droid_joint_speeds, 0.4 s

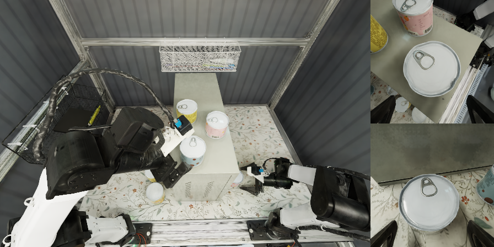R joints -22 88 28 -39 -62 -103, 206 -224 45, 25 86 -45, 97 -26 4, 90. L joints -57 78 121 -88 -1 0, 149 77 410, 39 -58 -71, -84 -55 -1, 91. Camera -51 60 794, 63 -1 -77, -2 -100 -1

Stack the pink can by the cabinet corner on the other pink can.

[0.18, -0.05, -0.10, 0.35, 0.00, 0.37, 0.00, 0.00, -0.05, -0.03, 0.00, 0.00, 0.02, 0.00]
